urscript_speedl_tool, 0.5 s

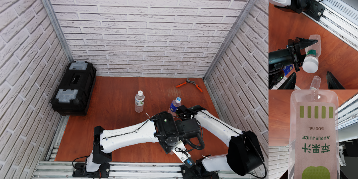R 219 768 237, -57 69 -45, 57 -7 -82, 58. L 190 634 206, 31 94 15, -80 34 -48, 57. Camera 897, 2 78 63, 100 -2 0

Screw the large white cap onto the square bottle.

speedl(in_tool([0.034, -0.019, 0.034, 0.10, -0.18, 0.06]), a=5) # right
rq_move(121) # right
speedl(in_tool([-0.008, 0.018, -0.011, 0.00, 0.00, -0.01]), a=5) # left
rq_move(98) # left
